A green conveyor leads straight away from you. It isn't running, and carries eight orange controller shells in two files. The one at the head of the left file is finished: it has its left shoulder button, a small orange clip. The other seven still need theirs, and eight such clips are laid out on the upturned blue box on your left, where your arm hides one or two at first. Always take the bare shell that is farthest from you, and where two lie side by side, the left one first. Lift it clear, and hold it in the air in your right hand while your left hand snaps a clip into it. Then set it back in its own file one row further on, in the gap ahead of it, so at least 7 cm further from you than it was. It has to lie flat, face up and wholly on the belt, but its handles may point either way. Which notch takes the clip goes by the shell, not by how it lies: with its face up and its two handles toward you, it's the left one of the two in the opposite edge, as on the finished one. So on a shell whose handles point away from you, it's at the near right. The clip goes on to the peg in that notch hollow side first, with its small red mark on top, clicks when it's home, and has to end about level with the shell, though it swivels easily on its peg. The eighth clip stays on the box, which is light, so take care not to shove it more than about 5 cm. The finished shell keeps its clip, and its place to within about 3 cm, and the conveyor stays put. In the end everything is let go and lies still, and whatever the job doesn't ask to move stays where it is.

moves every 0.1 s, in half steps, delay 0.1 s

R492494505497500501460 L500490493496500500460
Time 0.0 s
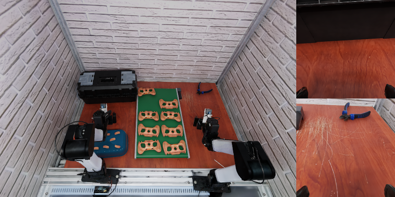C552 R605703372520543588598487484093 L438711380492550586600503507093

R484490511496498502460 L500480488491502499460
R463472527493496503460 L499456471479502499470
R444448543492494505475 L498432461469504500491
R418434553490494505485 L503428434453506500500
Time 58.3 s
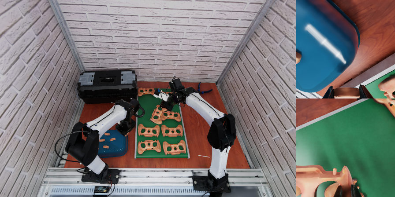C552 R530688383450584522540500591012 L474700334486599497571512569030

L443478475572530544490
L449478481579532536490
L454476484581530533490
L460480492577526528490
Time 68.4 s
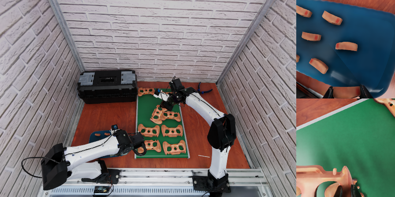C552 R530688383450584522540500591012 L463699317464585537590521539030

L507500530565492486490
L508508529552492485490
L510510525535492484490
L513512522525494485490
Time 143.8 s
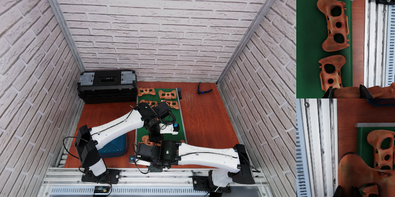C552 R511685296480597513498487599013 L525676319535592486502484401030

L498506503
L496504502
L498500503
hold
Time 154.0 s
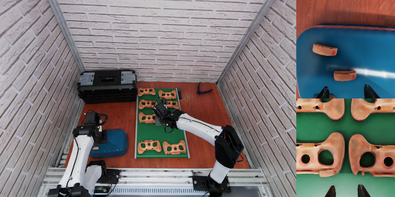C552 R530695358495586552600502506029 L441699326497597523599499516042

R492490364498496496500
R492492371
R497500386499500497500
R499506398501500498500
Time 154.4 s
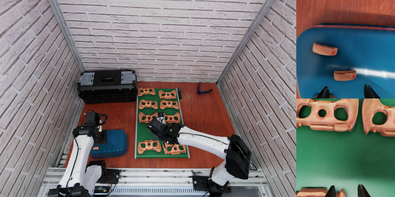C552 R526696337494586550599500512029 L441699326497597522599499516042

R504514420
R505518438501502498500
R507510462
R504502474
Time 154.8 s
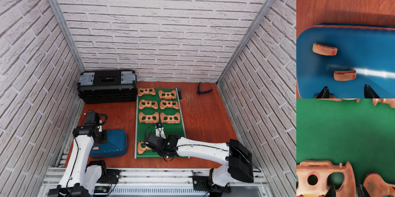C552 R526701326495586550599498513029 L441699326497597522599499516042

R504496486
R503492490
R504490493
R504490493
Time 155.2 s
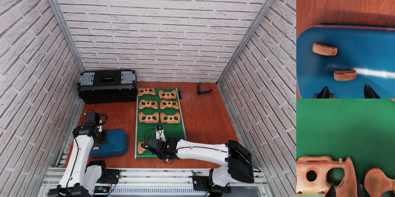C552 R526702325495586551599499511029 L441699326497597522599499516042

R504490493
R504490493
R505490496
R505494496
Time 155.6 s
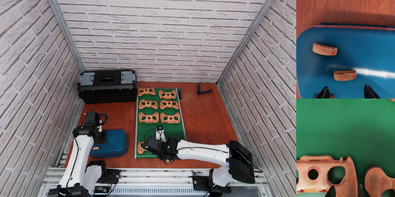C552 R525701324494586551599500512029 L441699326497597522599499516042

R504500498
hold
hold
hold
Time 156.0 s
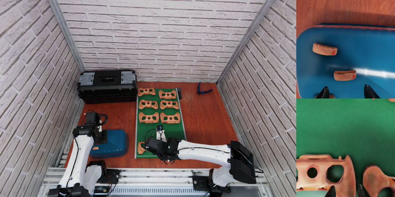C552 R526700324495586551599499512029 L441699326497597522599499516042

hold
R500506504 L500504500
R500512507 L500508500
R500524512499498502500 L499516502
R501534517 L498522503
R497534520498498503500 L499522506
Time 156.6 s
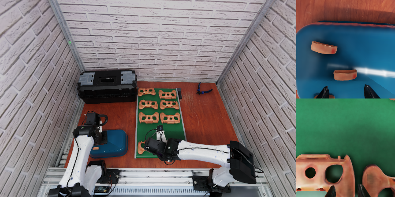C552 R527703324495586551599499512029 L441701325497598521599500516042

R492526516 L499512509
R488524512 L500508512
R489528507495496501500 L499508513
R493534508493496500500 L498512511
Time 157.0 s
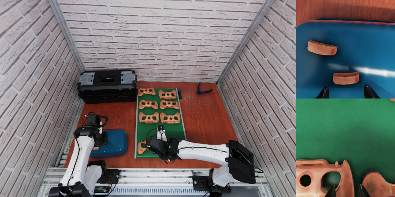C552 R527704326494585552599500511029 L441703325497598521599500516042

R495536509493498500500 L499514509
R494532506495498501500 L498510511
R492530505 L500508512
R492528505496496500500 L500506512
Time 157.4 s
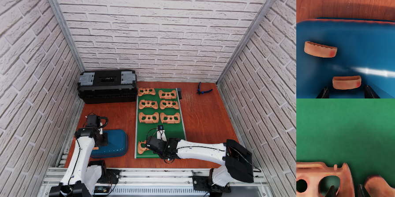C552 R527707327494585552599501511029 L441705325497598521599500516042

R493524503496496500500 L501506510
R493522503496496500500 L500504507
R496520502496498500500 L500502507
R496518502494498499500 L500500507
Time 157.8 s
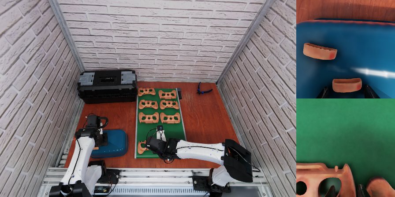C552 R526707327493585552599501511029 L441706325497598521599500516042

R497518501494498499500 L500500507
R497518501494498499500 L500500507
R496514500 L500500507
R496508500 L501500505
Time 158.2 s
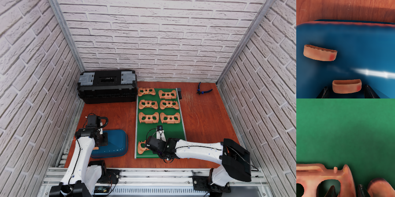C552 R526709327494586550599500512029 L441705325497597522599500516042

R497504501
hold
hold
hold
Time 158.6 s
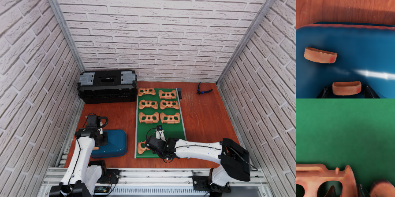C552 R526710327493587549599501512029 L441705326497597523599500516042

hold
R501500498500500500471 L501502498500498500460
R501500498500500500471 L500502500500498500460
R501500498500500500488 L500502500500498500472
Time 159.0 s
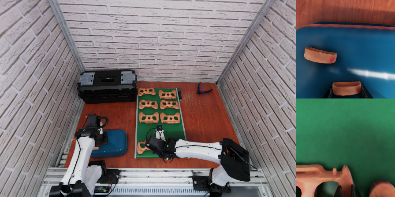C552 R526710327493587550599501512012 L441705326497597523599500516029

R501500498500500500488 L500502500500498500472
R501500498500500500488 L499502497498498499472
R501492498 L498494499
R502484501 L499486497
R501462503500498500490 L507468500499506502490
R500442504500494500490 L513452501499512502490
R490418513500480500490 L527432505502526504490
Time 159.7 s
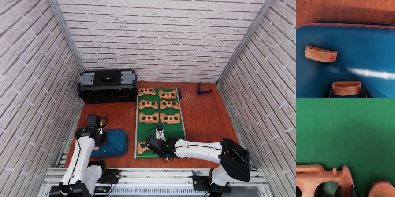C552 R527710327494587549599499513012 L441704326497597523599500516029

R481398524501468505490 L539424505503540507490
R471396536503450507490 L557428502501556510490
R467406543501434505490 L567436501500566512490
R459426548501420503490 L576450502499572513490
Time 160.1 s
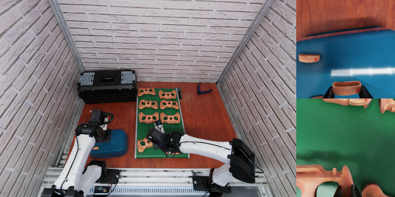C552 R525698332486588546595500530012 L451692329501596527599502489029

R452438553500412504490 L579460501501572514490
R441448555501406505490 L582468503502574515490
R431460559500402507490 L584470509505574515490
R429472560500400507490 L585470514508574514490
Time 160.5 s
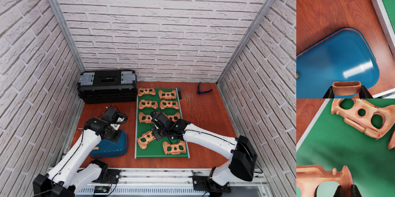C552 R520692343470589535577501563012 L465689329506597524587507451029

R431474556500400507490 L588470516509574512490
R434470551500400507490 L586472520512576512490
R436468548499400509490 L584476523513576510490
R445470537498408508490 L576488525514578508490
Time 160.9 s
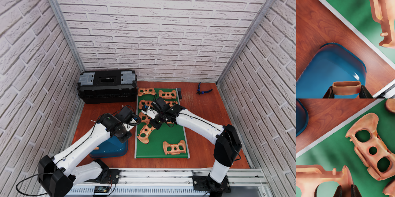C552 R512691357458589518544502590012 L479687330509597522561512422029

R456478527496416507490 L571496526512580507490
R471482506494432506490 L563500524510574506490
R481484493492446505490 L558498524511570505490
R490486478492464505490 L550494518509556501490
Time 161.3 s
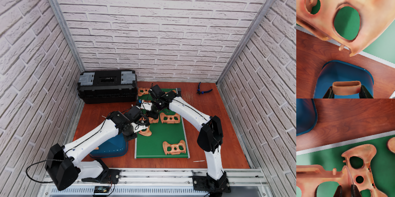C552 R507690365454589506516502599012 L486689333510597521534516407029

R491484476492478505490 L540490515508544498490
R493484477494488506490 L530486511507530497490
R490482485496492507490 L524484507505520496490
R488482488496494507490 L520484505503512495490
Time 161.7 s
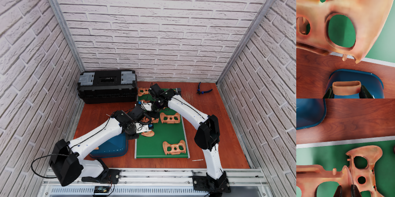C552 R507690364455589500506503600012 L489690335512597521516519403029

R488482488496494507490 L517484503503510495490
R489484491496496507490 L517484503501508494490
R491492495497498505490 L517484503501506494490
R496498495 L514488504501506494490
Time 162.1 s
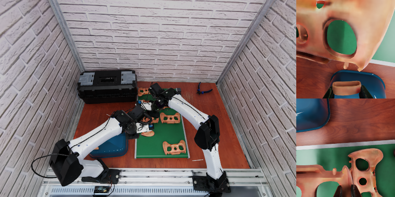C552 R506688363453588498503505600012 L490690335514597521513520403029

L507494500
hold
hold
hold
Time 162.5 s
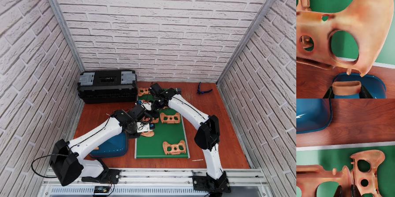C552 R506688362452588496503506600012 L492689335516596521511520403029

hold
R499502502503498499490 L504498500499496497490
R499502502504494500490 L510498499497492493490
R499500502504494500490 L519496500497494489490
L525494501497496486490
L528492503498498485490
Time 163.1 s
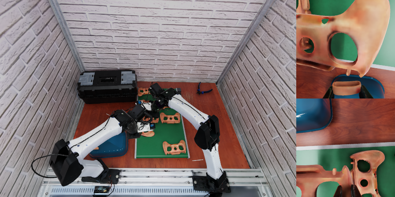C552 R506688362452588496501505600012 L493688335519596520512518402029

L529490502499500483490
L531490503499500483490
L531490503499500483490
R487496502502500504490 L539484505501502479490
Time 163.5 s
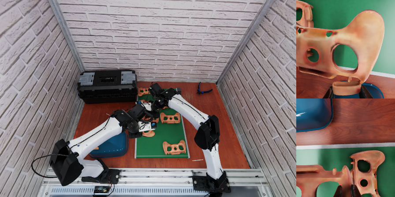C552 R506688362452588496500505600012 L496688335524595520512517402029

R476492502502502508490 L551476512505504473490
R462486500502502513490 L566464519509506466490
R452480501504502516490 L577454523512508461490
R437474499503502523490 L593442528516510454490
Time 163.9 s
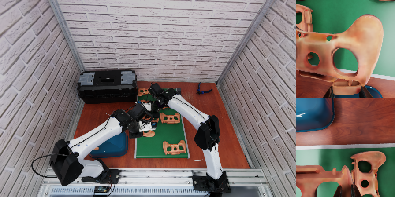C552 R505687362451587496500504600012 L498687335528594519512517402029

R428470496502502527490 L602432532521512450490
R429470494501502526490 L601432531521512450490
R431470493502502524490 L598434531520512451490
R431472493502502524490 L593434531517512452490
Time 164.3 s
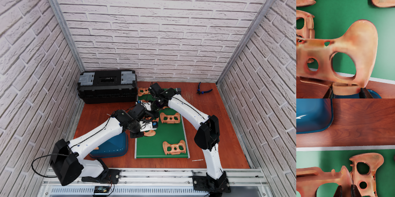C552 R505687362451587497500504600012 L499687336529594520511517402029

R431470493502502524490 L593434531517512452490
R431470493502502524490 L593434531519512453490
R431470493502502524490 L593434531517512452490
R431472493502502524490 L593434531517512452490
R431472493502502524490 L593434531519512453490
R431470493502502524490 L593434531519512453490
R431470493502502524490 L593434531519512453490
R443476494501502522490 L582444527509510459490
R452480494501502517490 L570454524497508466490
R460484497501502514490 L559464519489506472490
R470488496501502510490 L547474515481504477490
R479492496500502507490 L533484511480504483490
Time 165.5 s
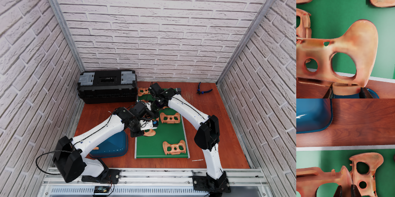C552 R505687362451587497500503600012 L499687336528595512513509401029

R488496497500502504490 L522492506477502488490
R497500498499502502490 L511500502475502494490
R505504499498502499490 L499510497472500499490
R504504498 L500508496478502498490
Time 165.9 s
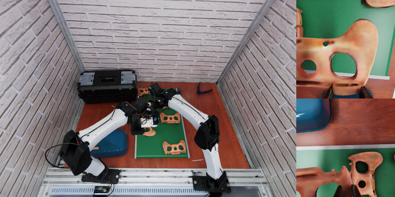C552 R505688363452588498500502600012 L499687336527596500513497401029

R502502497 L500506493485502498490
R501502494 L500504493492502498514
R501502494 L500504493494500499513
R500502496 L500504493494500499512
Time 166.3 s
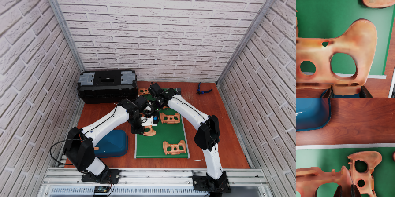C552 R505688363452588498500502600012 L500688336528596496512493401041

R500502496 L497504493
R502502497 L496504495
R502500497 L495504497
L488502497
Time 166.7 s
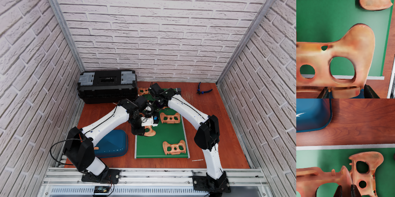C552 R505688362452588497500503600012 L500688335529596495511491401041

R503496499 L482500496503498502500
R505498499500506500490 L460492489505492503500
R509498496501512498490 L441486481506484506500
R520494491503528499490 L413476478505468508500
